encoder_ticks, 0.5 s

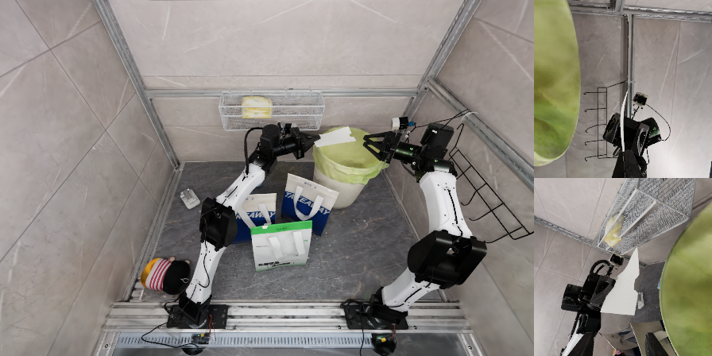R joints -16 97 99 -21 -70 45, 448 -274 410, 58 81 -11, 31 -34 -89, 40. L joints -29 132 129 10 44 -99, 498 -112 385, 28 -96 9, 4 10 99, 0. Camera -122 62 887, 65 1 -76, 0 -100 -1
1864,3148,3175,1806,1256,2563,40,1713,3555,3518,2162,2549,923,0

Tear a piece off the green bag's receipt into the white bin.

1948,3196,3197,1873,1338,2893,42,1713,3555,3518,2162,2549,923,0
